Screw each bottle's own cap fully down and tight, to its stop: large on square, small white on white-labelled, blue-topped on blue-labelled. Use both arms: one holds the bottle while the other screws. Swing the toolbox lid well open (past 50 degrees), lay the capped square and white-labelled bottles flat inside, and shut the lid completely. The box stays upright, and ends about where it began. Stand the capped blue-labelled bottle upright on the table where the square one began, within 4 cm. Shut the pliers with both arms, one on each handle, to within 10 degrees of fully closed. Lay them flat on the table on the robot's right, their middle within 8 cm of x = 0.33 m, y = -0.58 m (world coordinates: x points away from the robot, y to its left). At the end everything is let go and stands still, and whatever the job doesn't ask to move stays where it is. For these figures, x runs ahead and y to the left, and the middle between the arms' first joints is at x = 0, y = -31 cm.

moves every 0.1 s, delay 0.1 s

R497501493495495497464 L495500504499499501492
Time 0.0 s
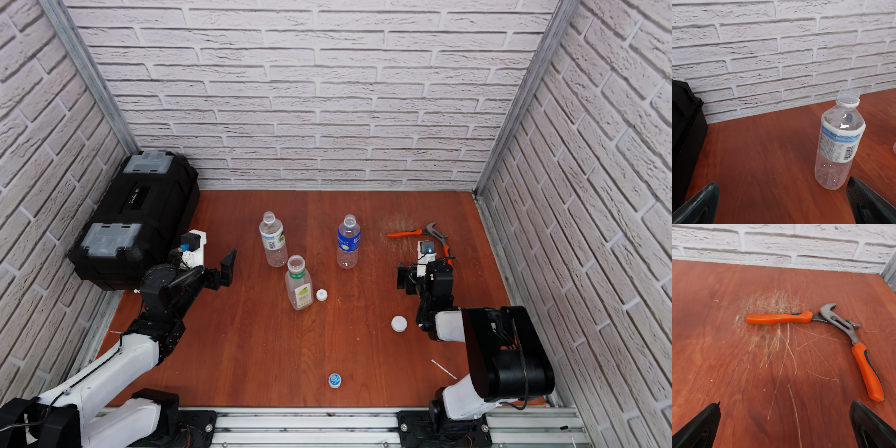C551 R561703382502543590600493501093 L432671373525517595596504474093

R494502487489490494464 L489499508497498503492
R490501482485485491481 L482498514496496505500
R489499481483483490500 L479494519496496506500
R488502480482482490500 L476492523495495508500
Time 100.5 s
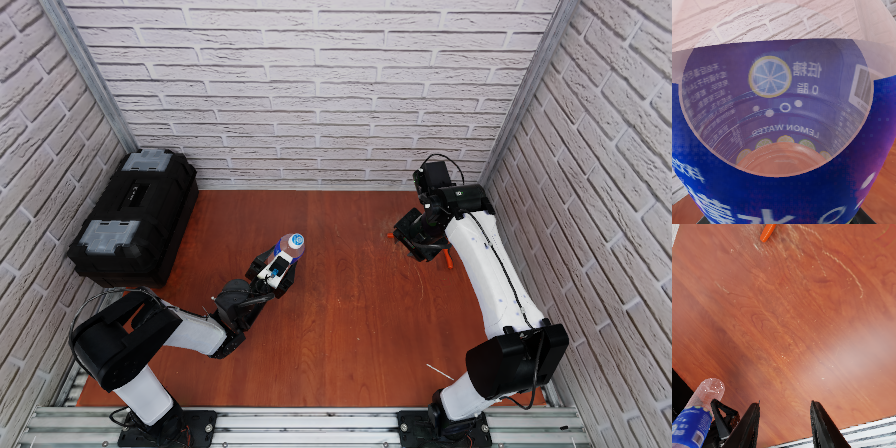C551 R544661367483594531568534435037 L473681374543500590582541460060

R523519519502495491500 L495533495491495497490
R522519520503494491500 L495530494491494496490
R523519521504492491500 L496528492491493495490
R529524524503491490500 L499532491490493495490
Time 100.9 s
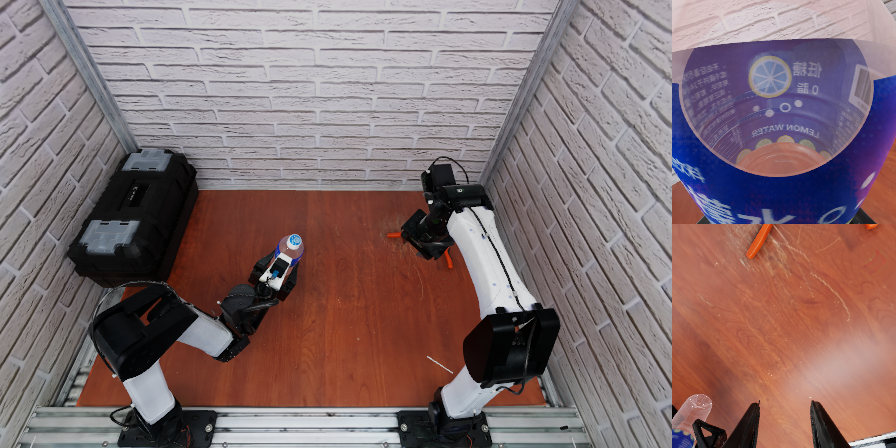C551 R550668372487595529573529438037 L474684374540500592587533463060

R524519520502493491500 L497530493490494498490
R523520520503491491500 L496527494491493497490
R524520521504490491500 L497525493491493496490
R529525524504488490500 L500528491490493495490
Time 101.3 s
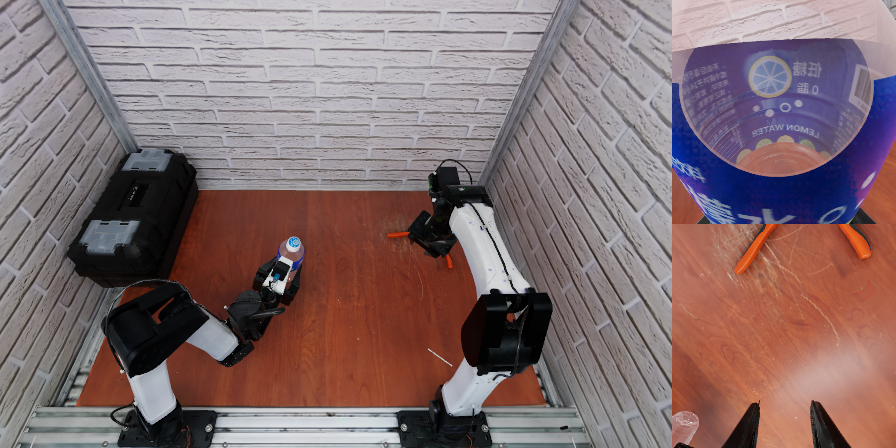C551 R557676377491596527578524442037 L476687372536502593590525465060

R524519520503491491500 L499526493491494498490
R523520521504489491500 L499523493492493498490
R524520522504487491500 L500523492492492497490
R529525525504485490500 L503525490491492496490
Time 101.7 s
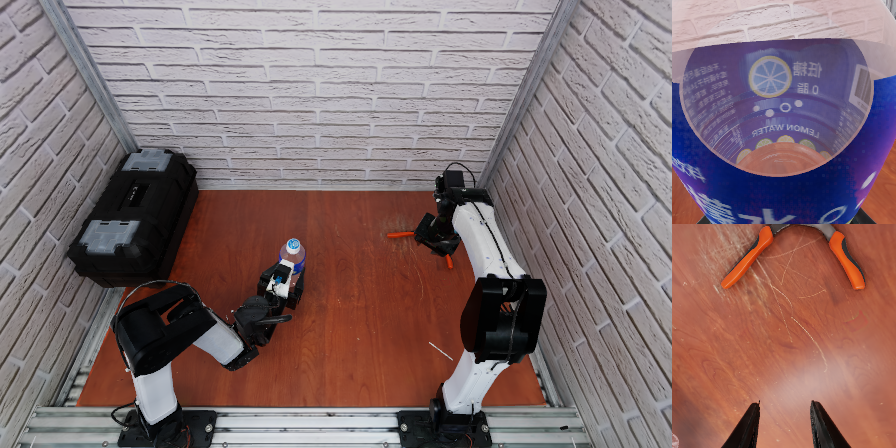C551 R564683383494596527584520450037 L478688370532502595593516468060

R524520519503488491500 L499525492491493499490
R522520520504487491500 L497526493491493499490
R523519521505485491500 L497530493490492499490
R529525526505483491500 L501533490490493499490
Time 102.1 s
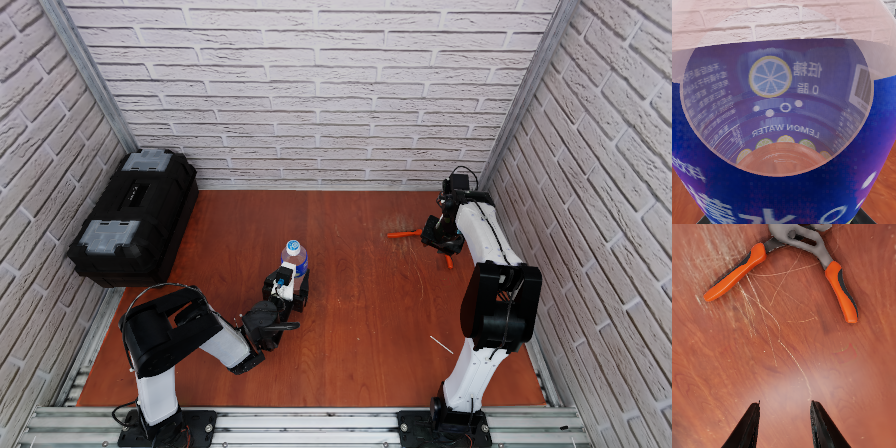C551 R570690388496596527590515460037 L480688368527501596596506473060

R524520519504487492500 L499533492490494502490
R522520520504486492500 L496535493491494504490
R522518523505484492500 L495535494491494504490
R525522525505483491500 L497537493491495504490
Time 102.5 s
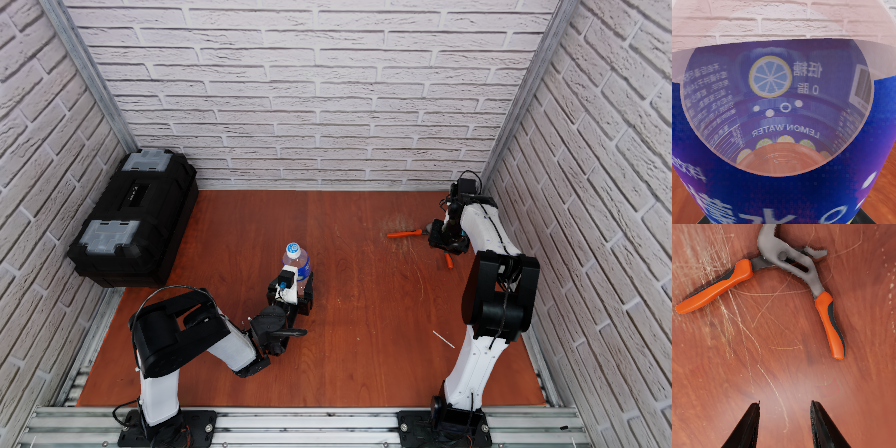C551 R577699393498596527595511471037 L482691367523503597597499477060

R523517522504487493500 L497533493492496505490
R520509523506488493500 L494532495493497506490
R517502524507489493500 L493531496494497507490
R516501523507489493500 L493531496494498507490
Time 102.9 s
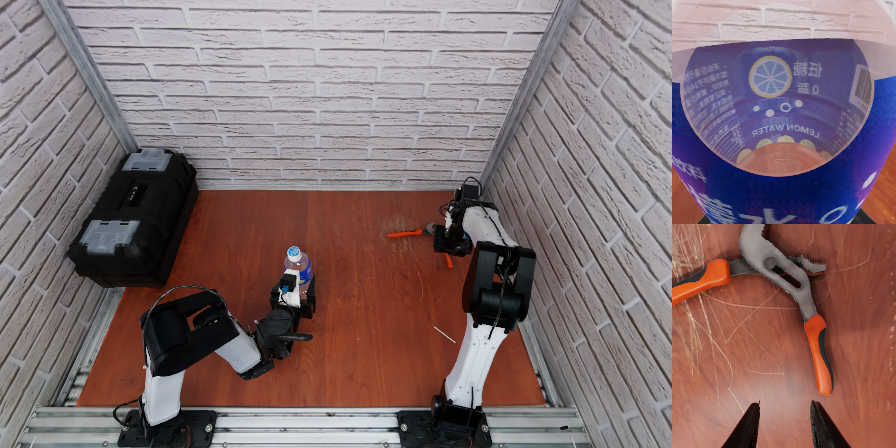C551 R583707396499596527598506482037 L483694366522505597598496479060

R515503520506491494500 L494528496495498507490
R513503516505492495500 L495525496496499506490
R512501515505494496500 L495524496496499506490
R511499515505494496500 L494524496495499507490
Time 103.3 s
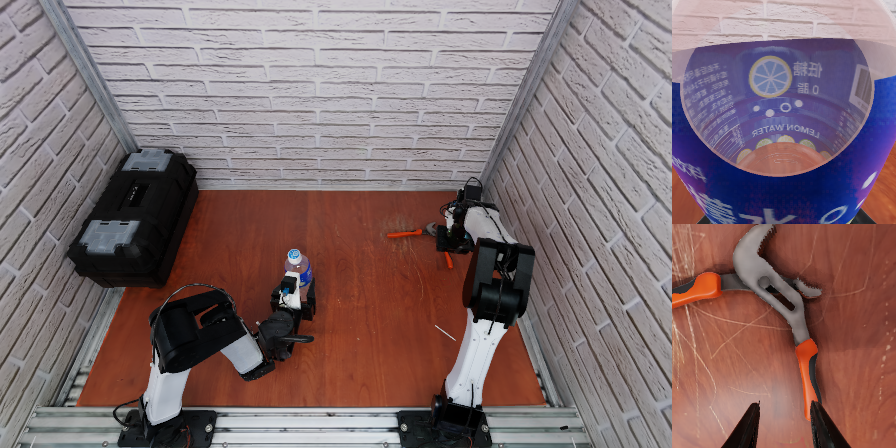C551 R586710399499596528599504489037 L483697366521506598598496479060

R511498515505495496500 L495523496495499507490
R510499514505495496500 L495523496495499507490
R509499514504495496500 L494524495495499507490
R508498512504496497500 L494524495495499507490
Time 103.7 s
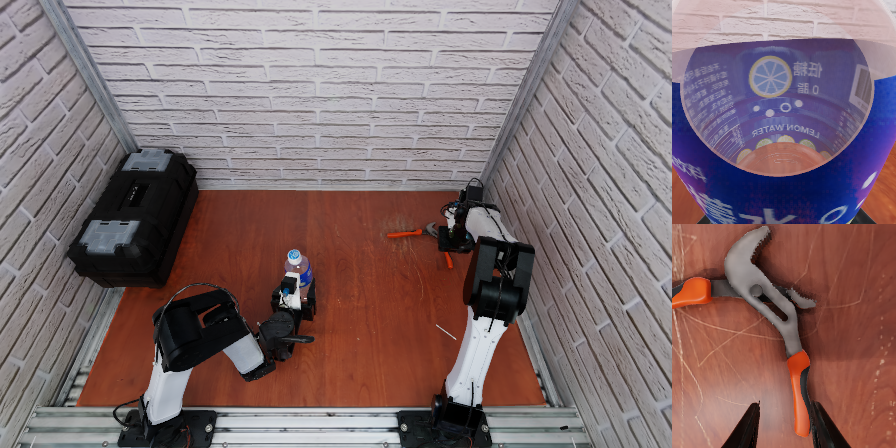C551 R588712401500596529600502493037 L483697366521506598598495479060

R506496511504498497500 L494523495495499507490
R505494509504499497500 L494522495495499508490
R504494508504499498500 L494522495495499508490
R504494508504499498500 L494522495495499508490
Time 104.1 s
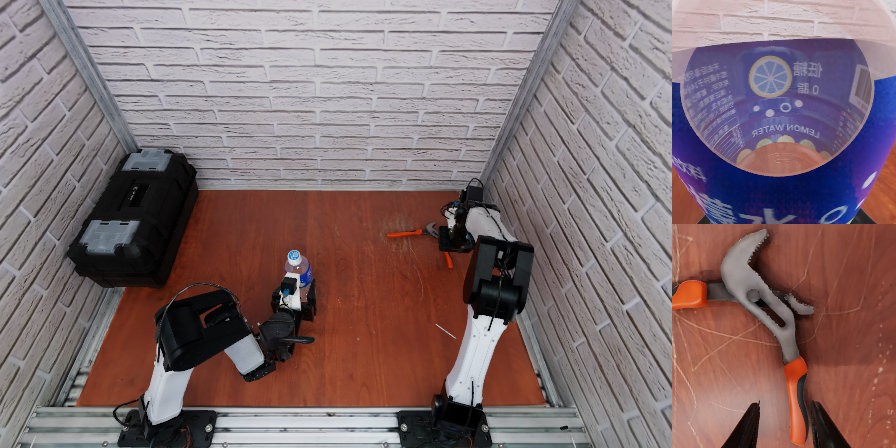C551 R588712401500596529600502494037 L483698366521506598598495480060

R504494508503499498500 L494521496496500508490
R504494507503499498500 L494517497496500507490
R504495505 L495511498497500505490
R502498502 L497505499
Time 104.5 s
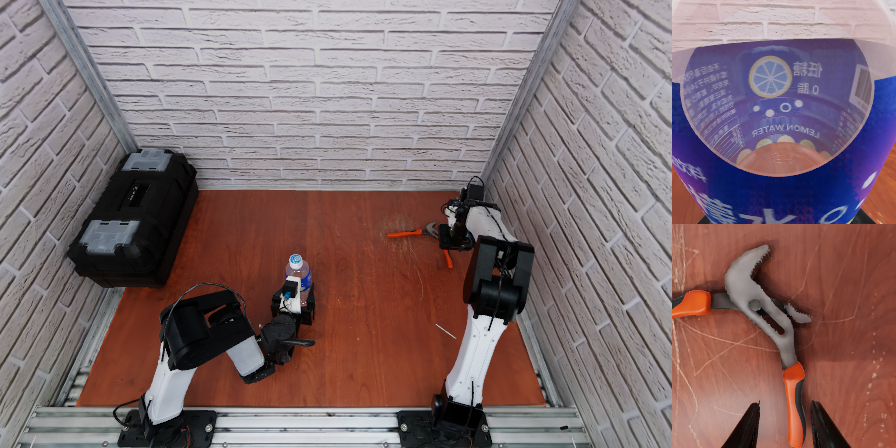C551 R589711403501595532600501495037 L482703365520511597598500480060

hold
hold
hold
R503511500500499500500 L499499500500500500533
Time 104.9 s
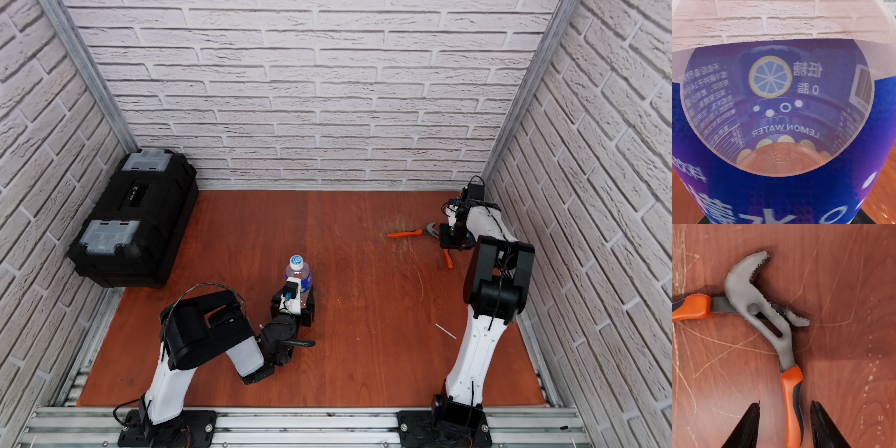C551 R589711403501595532600501496037 L482703365520511597598501480060

R506521500501498500500 L500499500500500500533
R506527499 L500499500501500500522
R503531496 L501497500
R499526496 L500495494
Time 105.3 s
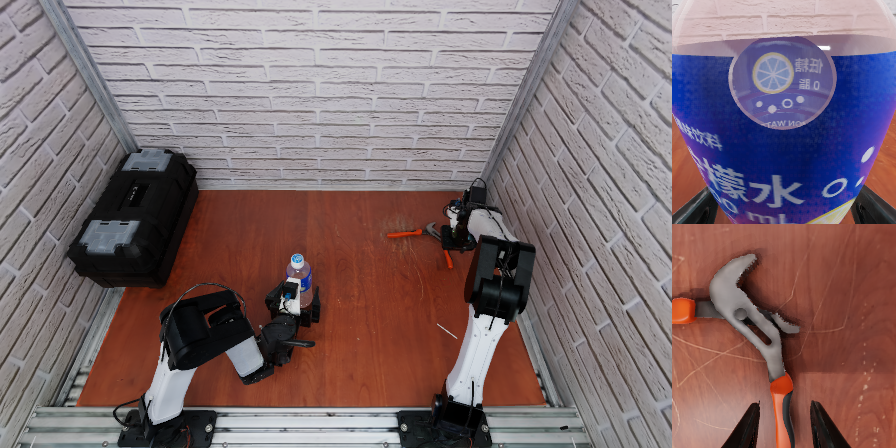C551 R592715404502594534600499496037 L482704365520512597598501480091

R497518498 L498493487
R497513498 L496489473
R496512496 L494482464502500497500
R496513494 L496476462504502500464
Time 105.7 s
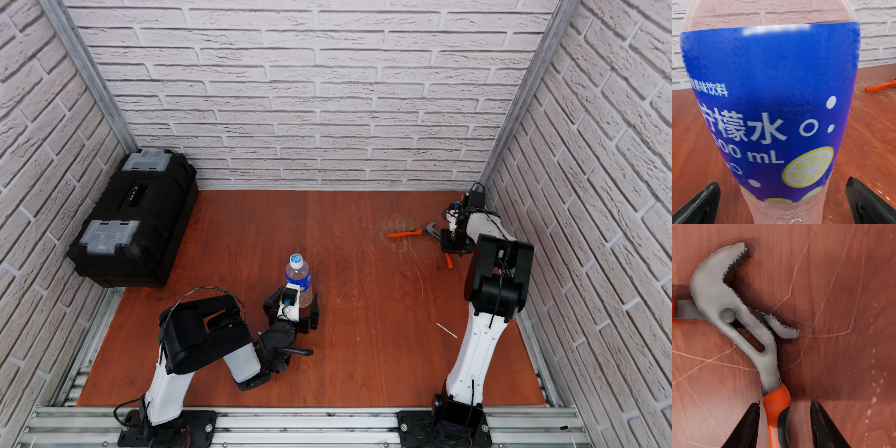C551 R592717405502594535600499497037 L481704359521513597598504478091

R495513493497499502500 L497476465505504503464
R495511494497499502469 L501479476507507509481
R495511494497499502469 L505481484509510514500
R496511494497500502485 L509482491511512517500
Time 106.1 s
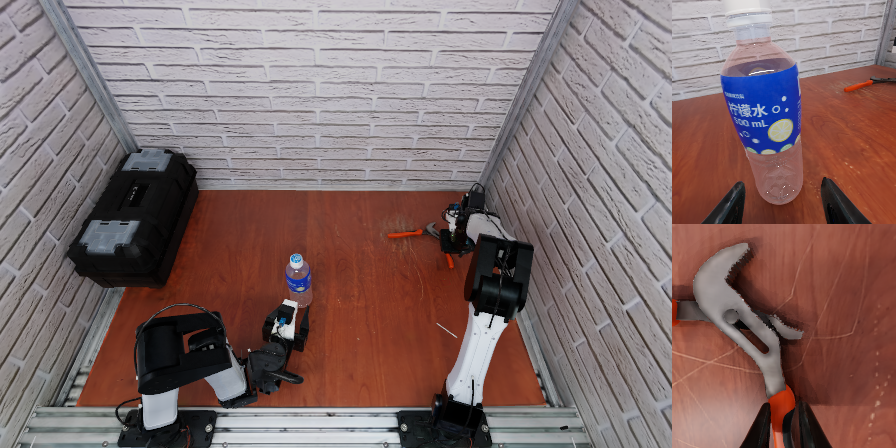C551 R592718405502594535600499497017 L480698347527510596595512471056

R497511493497500501490 L513481493511515518500
R496503492497499501490 L517480493512518519500
R496496490497497501490 L519479494512519519500
R494482486497494501490 L520482495512519519500
